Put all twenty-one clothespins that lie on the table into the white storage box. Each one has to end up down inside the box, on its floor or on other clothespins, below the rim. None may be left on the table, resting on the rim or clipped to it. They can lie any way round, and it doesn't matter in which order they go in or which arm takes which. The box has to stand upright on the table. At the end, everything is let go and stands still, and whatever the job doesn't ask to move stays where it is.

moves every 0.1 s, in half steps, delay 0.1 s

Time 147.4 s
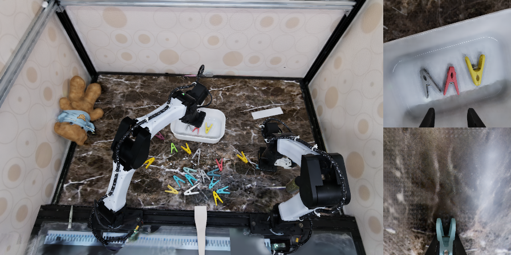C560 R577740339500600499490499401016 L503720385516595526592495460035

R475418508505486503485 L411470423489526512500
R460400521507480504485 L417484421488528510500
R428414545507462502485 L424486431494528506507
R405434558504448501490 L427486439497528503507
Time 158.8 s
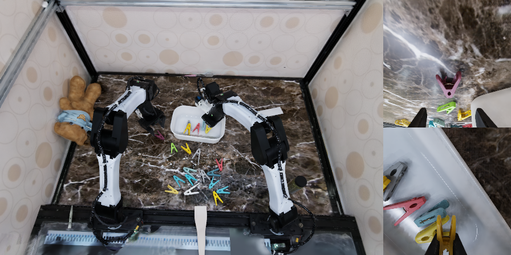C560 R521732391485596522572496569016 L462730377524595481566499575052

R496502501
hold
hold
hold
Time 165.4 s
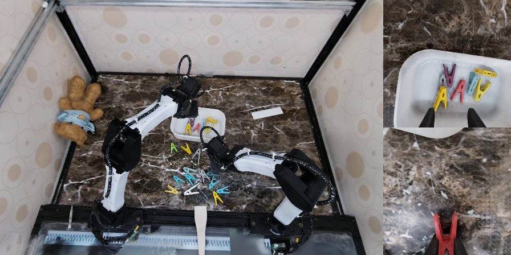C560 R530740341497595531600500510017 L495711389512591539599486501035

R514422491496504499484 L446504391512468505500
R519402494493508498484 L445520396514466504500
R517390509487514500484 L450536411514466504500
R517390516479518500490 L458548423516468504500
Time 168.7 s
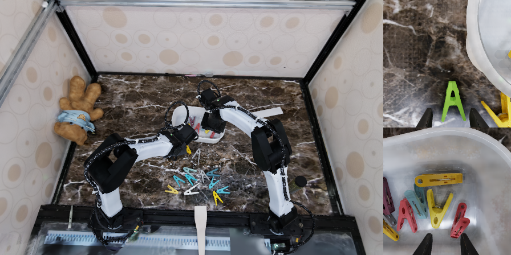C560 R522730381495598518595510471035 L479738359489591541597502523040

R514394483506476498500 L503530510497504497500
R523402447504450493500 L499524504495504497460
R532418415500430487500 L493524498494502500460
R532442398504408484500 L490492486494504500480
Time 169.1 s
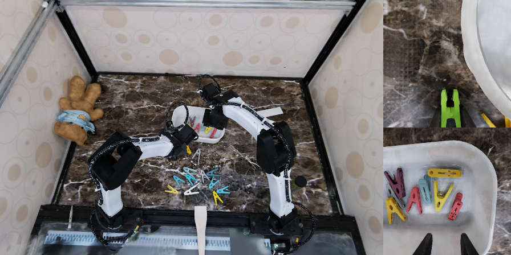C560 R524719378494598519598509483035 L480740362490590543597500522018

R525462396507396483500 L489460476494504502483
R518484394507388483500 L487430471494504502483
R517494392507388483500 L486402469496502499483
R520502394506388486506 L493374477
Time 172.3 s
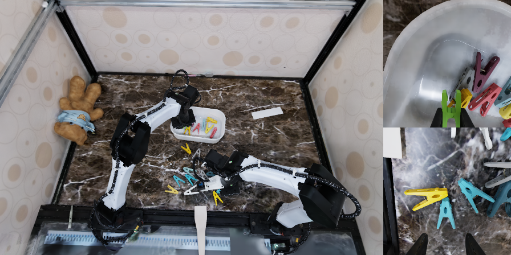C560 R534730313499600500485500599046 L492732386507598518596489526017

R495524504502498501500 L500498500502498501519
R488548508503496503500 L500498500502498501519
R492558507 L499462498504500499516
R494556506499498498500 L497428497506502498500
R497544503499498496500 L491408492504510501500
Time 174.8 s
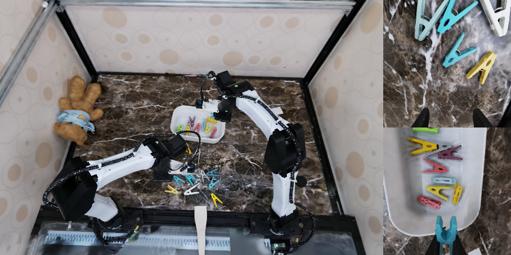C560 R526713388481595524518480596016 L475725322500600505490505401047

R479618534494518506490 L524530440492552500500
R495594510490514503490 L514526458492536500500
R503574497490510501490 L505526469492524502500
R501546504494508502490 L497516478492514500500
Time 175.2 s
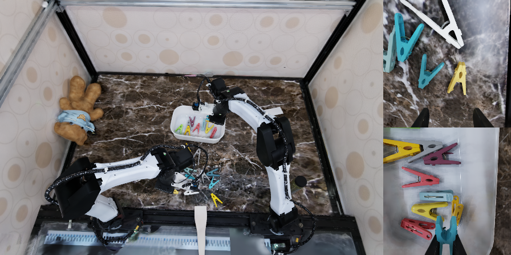C560 R525726390481596521523484596016 L479728317500600503470503405047

R500530506496508501490 L497510482494508500500
R499522511499506502490 L497508482494506500500
R501522510498506501490 L495508483494504500500
R500522508498506501490 L494508481494504500500
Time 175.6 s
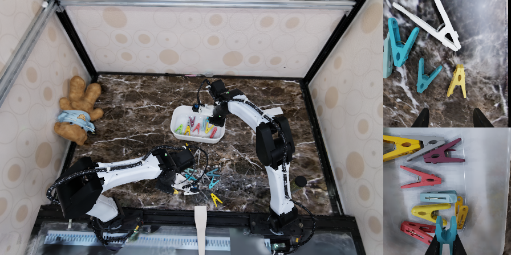C560 R525728390481596520524485596016 L479729317500600503467503406047

R500524508496506501490 L494506481494504500500
R500520506 L495504485494502500500
R499514504 L499500490
R497500505 L498498494
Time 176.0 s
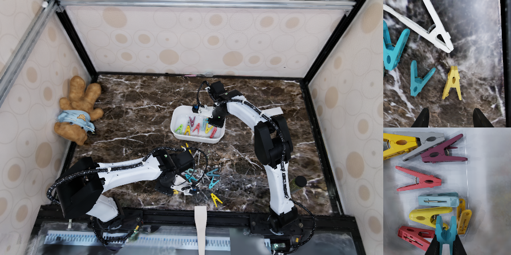C560 R525731390482597518526487596016 L479730315499600501466501406047

R498492507 L497498497
R497490505
R497492505
R499492502
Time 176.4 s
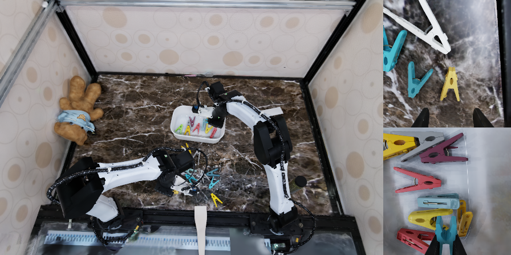C560 R524732390482597519527487595016 L479731314500600500465500406047

R501494502
hold
hold
hold
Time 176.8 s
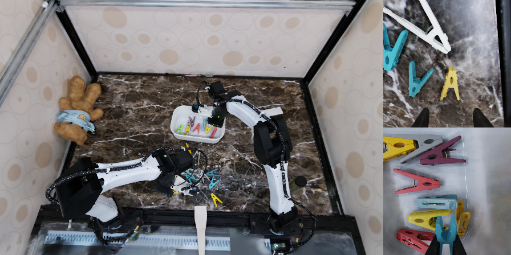C560 R524731390481596519527486595016 L479730314500600500465500406047

hold
hold
R502498499500500500521 L509524503504508499500
R502498499500500500521 L519548507505514496500
R503456497502500501516 L516558505504512499500
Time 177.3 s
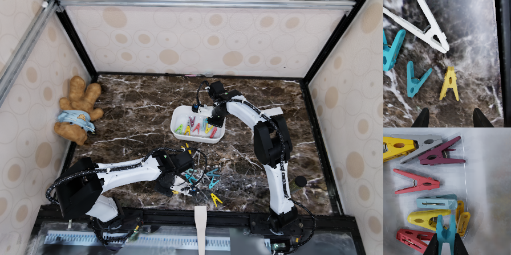C560 R524731390481596519527486595035 L478732313500600500463500407047

R506418494 L513558509502508499500
R517390480502506501500 L509546508502504501500
R527372467502512501500 L504538505501502502500
R549398416496524499500 L504528505501500502460
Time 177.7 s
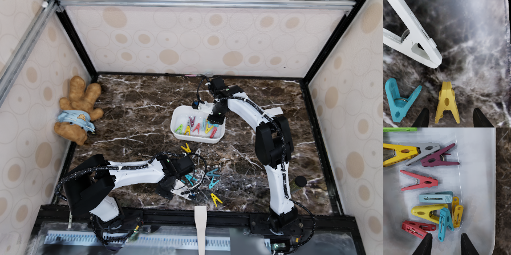C560 R524723390481596520527486595035 L478739313498600499461498408047

R562430376488534495500 L501520504501500502460
R560474348484544496500 L499480511502500499472
R546496350487550498500 L496446514503498497484
R529514349487556500506 L489418531505496496484
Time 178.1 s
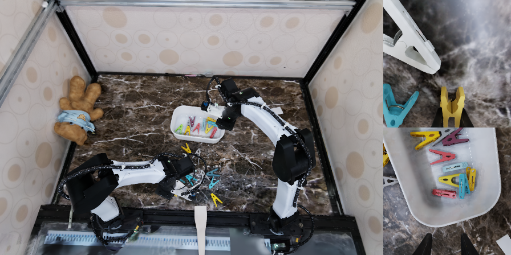C560 R534711368484597517545492589035 L477739313497600498460498408016

R519520350489558499506 L488398550507494496484
R514528347487562500508 L488410590505488496490
R513532343487566498505 L486428617504482499490
R499538346486568496507 L492444645505476496490
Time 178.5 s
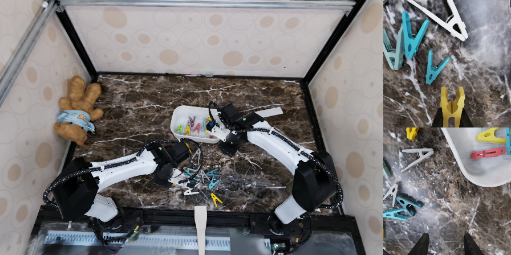C560 R535714345488599512562498578044 L477725323504600503466504406016

R490540346486568496505 L503456654506472494490
R474544360487564498506 L513466659507472489490
R466544370487560500500 L519470664507470488490
R465550400488552495500 L530478666506468486490
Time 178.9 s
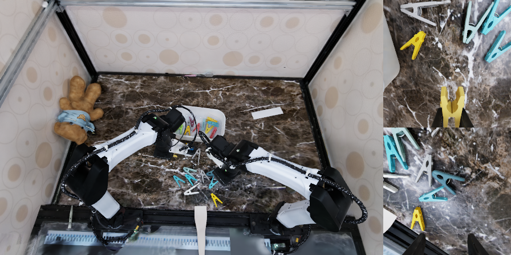C560 R530721316492600504581504559053 L478716352508599509486510402016

R467556420489544491500 L536484667507468483490
R482550453492534488500 L549496665507468481490
R496546472494524487500 L553506666508464479490
R510530491499516490500 L564526662511466476490
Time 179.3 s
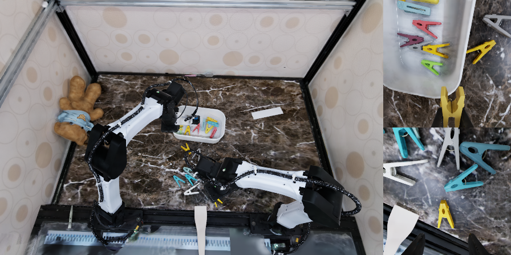C560 R524727306497600499589503546053 L484713379514598517502517401016

R518520497500510492500 L570546654513466475490
R520516498500506492500 L554580601505472482490
R520516498500502492500 L538602557498476488490
R520516496501502491500 L517588520494482494490
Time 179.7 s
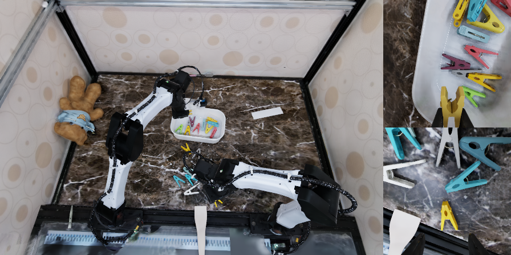C560 R524728306496600499590503543053 L492723395519596520515518403016

R520516496501500491500 L506570506493486498490
R520516496501500491500 L507544508497490497490
R520516496501500491500 L508530512499492496490
R516512499502500493500 L508526512499494496490
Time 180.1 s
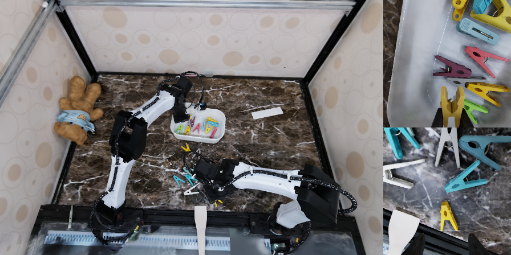C560 R524729305497600499591503542053 L492728394518597518519515403016

R509506501 L508526512
R506502505 L507526510
R503502503 L507524510
L505520511
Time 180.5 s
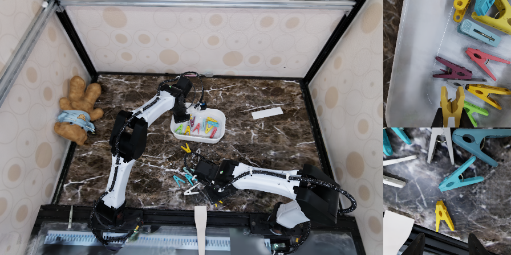C560 R526729305499600500591501542053 L492730394518597518520514403016

L505510509
L505498509
L502492508
L502492506
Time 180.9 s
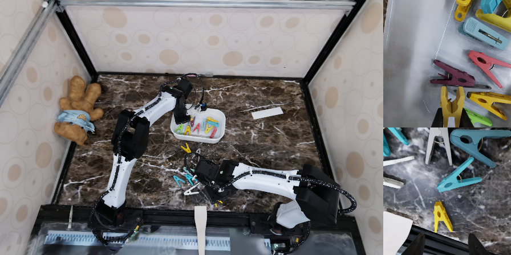C560 R526730306500600500591500542053 L493733395518597517522513403016

L501494504
L501494502
L499496502
hold
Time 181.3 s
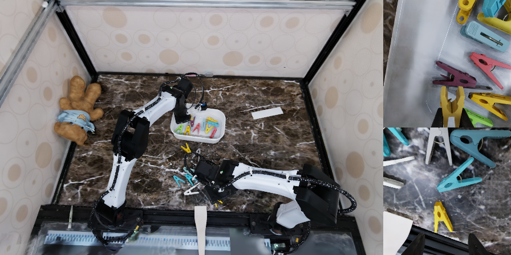C560 R526730306500600500591500542053 L493732396519597518522514403016

hold
hold
R488506495499482502492 L498498499501500502520
R478512490501466504492 L498498499501500502520
R476530491499466504495 L498462499502500499517
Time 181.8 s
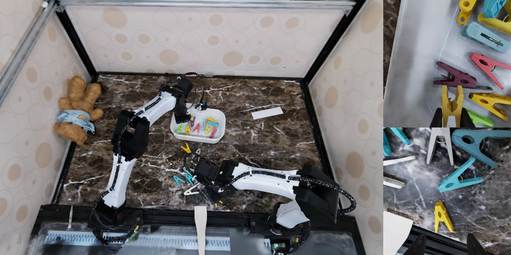C560 R525730305500600500589500547045 L493732396519597518522514403034

R479542492499472502500 L497428497506502498500
R489548497499484502500 L491410492506504500500
R491544499499490502500 L483402484505508503500
R495534497499494502500 L467406466502514508500
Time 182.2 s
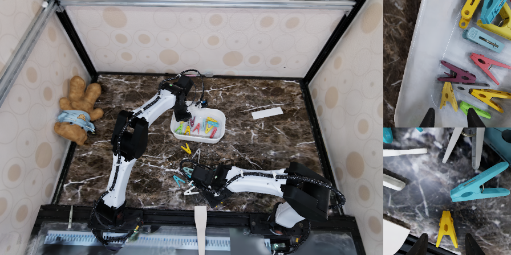C560 R525738304501600500584499555045 L493725396519596519521515403035

R497528497498496501500 L452416452500520513500
R497518497498496501460 L439430437501524516500
R501512496498496499460 L433446426501526518500
R513476502499498498476 L448464420505532517500
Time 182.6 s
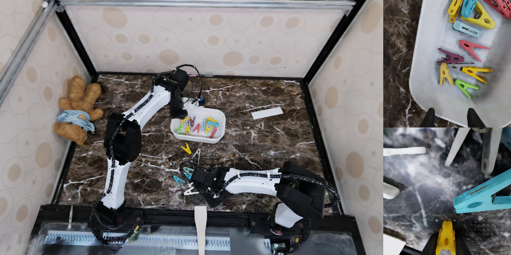C560 R524740304500600499583500555016 L487715389517597517512515402035

R519442509499500498484 L470472423512536513500
R530410524502500499484 L475484420512536511500
R535382539502500501484 L477490417510534512500
R533376582510506505490 L480496414508534512508
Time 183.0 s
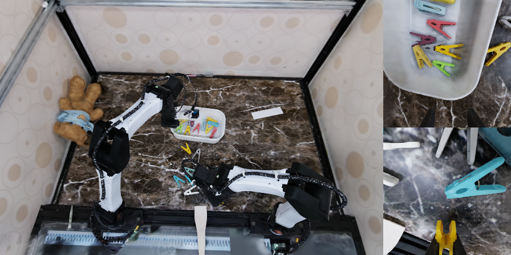C560 R526731306499600500584501554016 L481713375514598515496516401035

R538382612512510505490 L479502412506532513508
R533410641511516503490 L481508412504532513508
R521430657511518501490 L485512409504532513500
R502448665511520503490 L491514409504532511506
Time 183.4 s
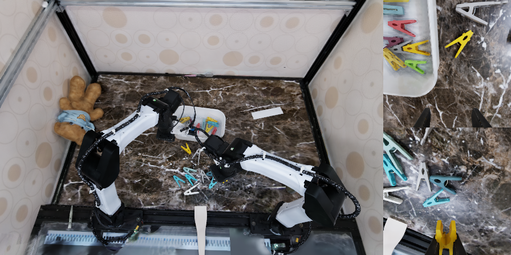C560 R529717325495600507590502543016 L479715362511599513483515403045

R488456667512522505490 L492516406502530512500
R470458668516522510490 L497522407500528513506
R454458671519524513490 L499526408497528511500
R428474675522526518490 L505532408495528512506
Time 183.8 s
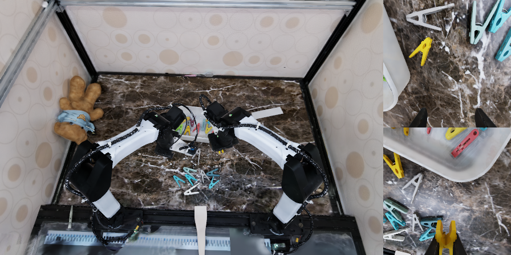C560 R526711353494599514596502529016 L479719347508599509468511406053

R412488678524528522490 L508534410495528512500
R402522651522526523490 L514534416495526510500
R399548627522526523490 L518534421495522510500
R434578572510522514490 L515530441496518507500
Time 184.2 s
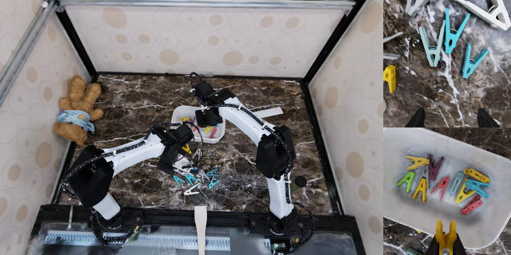C560 R512714379488596524598508518016 L483725333504600503453505412057

R462592535502520508490 L513530452496514507500
R484570509499514504490 L503530468497508509500
R496550499496510501490 L495530476495506510500
R497522505 L490524482497504509500
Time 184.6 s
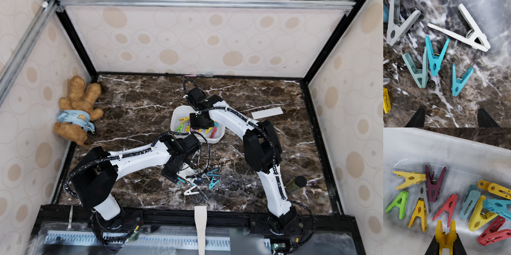C560 R508728382489597523599509509016 L487728327503600502446503416057

R495506510 L487516485498502507500
R495500510 L485512486498502507500
R495500510 L485512486498502507500
R495500510 L485512486498502507500
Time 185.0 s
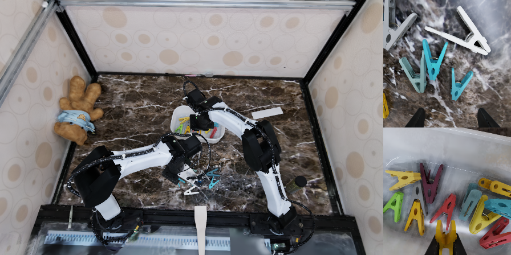C560 R508730382489597523599509507016 L487729327502600501446502416057

R497500509 L485512486498502507500
R496500507 L486508490498500507500
R498498507 L490504495
R497496505 L493502498
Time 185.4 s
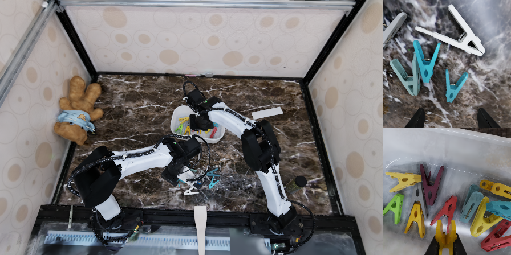C560 R508731383489597523599510507016 L486730325501600501445501416057

R499496504 L493502498
R499496504 L495502497
R499496504 L495502497
R499496502 L497502497
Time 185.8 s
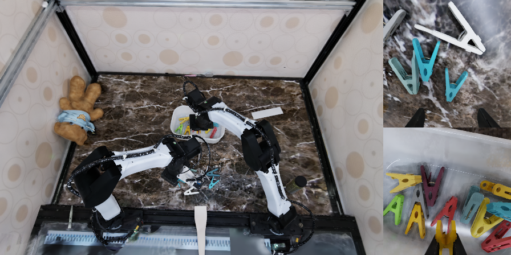C560 R507731383489597523599510507016 L486730325500600501445500416057

hold
hold
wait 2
R500500500500500500520 L508524506501504496500
R500498500500500500520 L517550509502506493500
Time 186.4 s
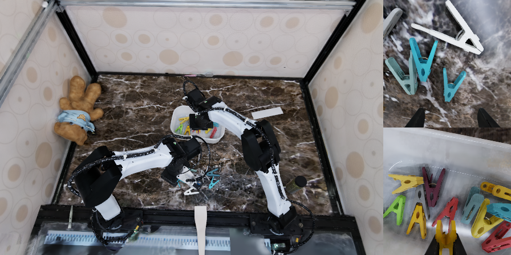C560 R507730383489596524599510507018 L485731325499600500445499416057

R502460499502498501517 L515560508502506493500
R504424499506498505500 L516552510502504493500
R514408490503498503500 L515534508502504493491
R525400478499498504500 L515526508502504493491
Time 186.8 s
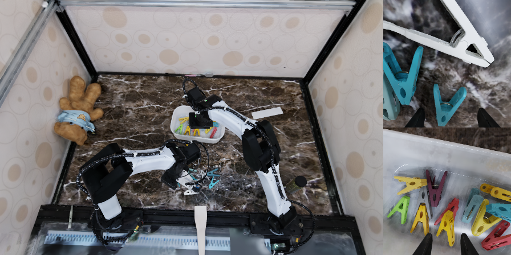C560 R507728384488596524599511507035 L484740324496600499445497416055

R553410454494498502500 L510518505501504496460
R577424439490500501500 L507516502499504496460
R591444428490502501500 L497478503499502496468
R588458425492502502500 L490444507501500496482
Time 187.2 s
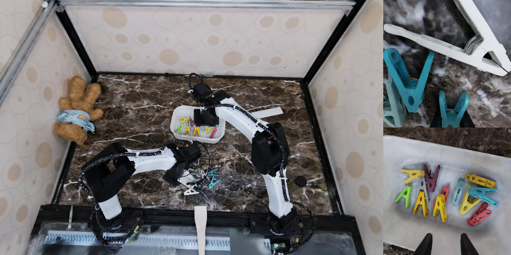C560 R514717380488596523599511505035 L485741325499600501445500416017

R573476419494500502500 L481414519503494495484
R564482416494500502500 L480388537506488492484
R548492404496500501505 L485378580512472484484
R537498395494498502505 L481384608515460481490
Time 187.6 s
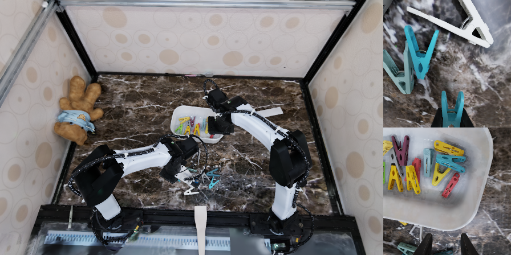C560 R527715367491598519600509502036 L483731328500600501449501414016

R527506385494502500505 L490412633513444479490
R519510385492504502500 L506432642509436476490
R504514384492508502500 L534446659511430469490
R500518385490512501500 L550454671515428462490
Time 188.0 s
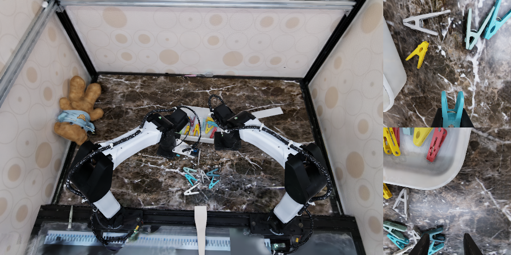C560 R532718350493599514600507501042 L481717350507599510477511403016

R484522386488512502506 L567454672516426457490
R476528388485514500506 L578452673517426453490
R468536397484514496500 L600462662516428451490
R464540404482514495500 L615476651516430449490
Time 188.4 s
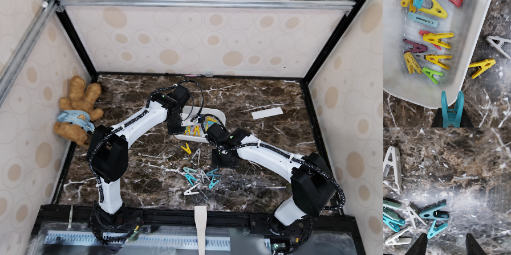C560 R528723330496600507600504498047 L491713378518596522520518404016

R465534427486512496500 L615504628513434452490
R468532445486510496500 L609524615509438455490
R486528462490508495500 L580556570502450466490
R498522473492506494500 L553574536496458474490
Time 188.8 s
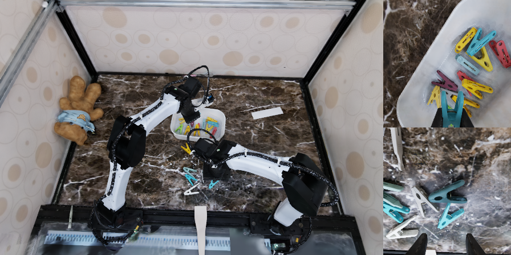C560 R522727323498600503600502495047 L503720392524593529548515413016

R505512482494504495500 L525558513495470485490
R508506485495502497500 L513540509496480489490
R509502487 L513512515503490491490
R509502487 L514498517506494492490
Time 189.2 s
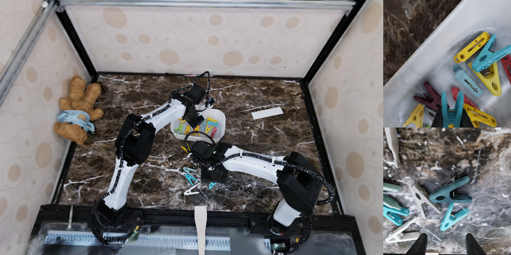C560 R521729322499600502600501493047 L506731392523594526561508421016

R510502486 L516492518508498491490
R510502486 L516492518508498491490
R510502486 L516492518508500491490
R510502486 L514492517508500493490
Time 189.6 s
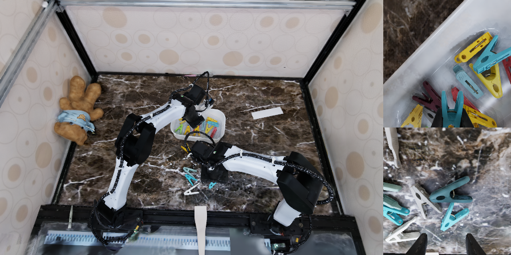C560 R521729321499600501600501493047 L506731392523593527562507422016

R507500489 L512494513506500494490
R505498494 L509496510
R503496497 L506498505
R504496499
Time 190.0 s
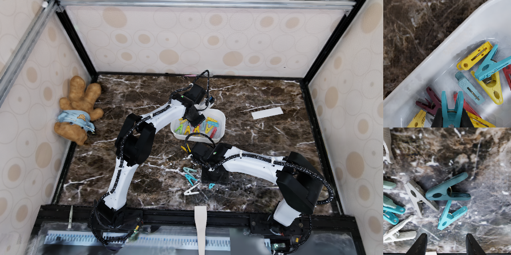C560 R522730320500600500600500493047 L507730394525592530563508422016

R502496499
R502496499
hold
hold
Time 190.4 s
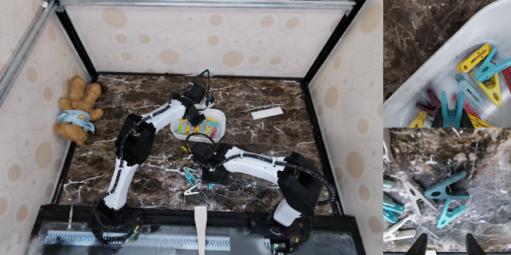C560 R522730320500600500600500493047 L508730394526592530562508422016

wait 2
R494508502501522502500 L498500499498500501520
R486514502501542504500 L498500499498500501520
R484532503501540504500 L490460503502500499516
R481546506501528504500 L480418508505498496500
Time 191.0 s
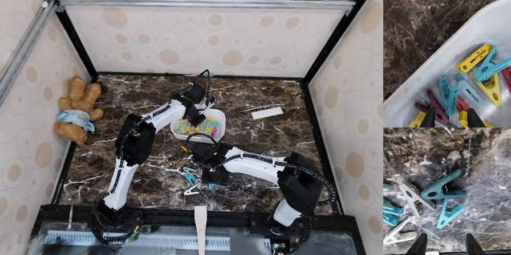C560 R522730320500600500599500483047 L508730394526592530562508422035

R487558506500516500500 L455412497502498499500
R491560505499508498500 L436406488501500502500
R494554502499504498500 L410400471501502504500
R496546501498502499500 L392408454502506506500
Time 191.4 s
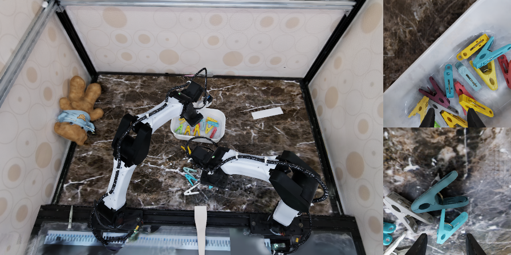C560 R522738319501600499597499474047 L501724391524593527563506423035

R496534501498500499460 L389428432499510509500
R496526501499500498460 L394442422499512511500
R500482506500500500473 L403458410500512513500
R505444509502500501484 L407470403498512515500
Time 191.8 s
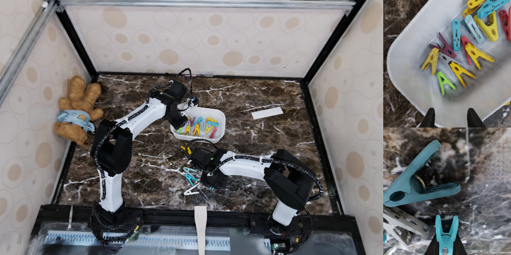C560 R522740319501600499597499474017 L484718378519596522560506421035

R517410522504498499484 L427478393498512515500
R524384537506494500484 L443484388498514515500
R530386577508488498490 L457492381498512513500
R540400603508482491490 L469496378498512513500
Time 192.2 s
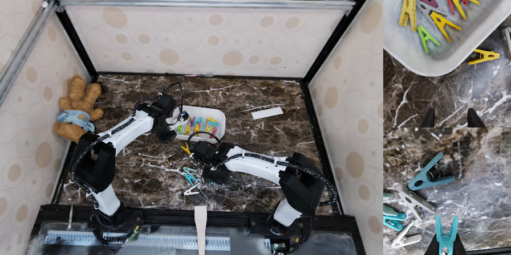C560 R523727322498600501596502474017 L475719362514598517557506418035

R533422634510476491490 L485500377498508513500
R523440650512472492490 L495502380497504511500
R505460660512470492490 L515506385495502512500
R490470664513468496490 L527510389493498511500
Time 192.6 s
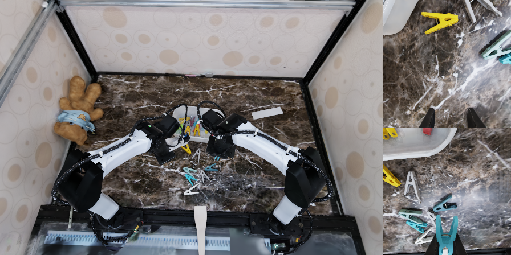C560 R526712344496600508597506478017 L475722340510599511549505413035

R467484673519468500490 L550514397493498511505
R455498679524470503490 L562518403491498511505
R441536662526474504490 L568520416491498511500
R434568646526476504490 L570522428491498511500
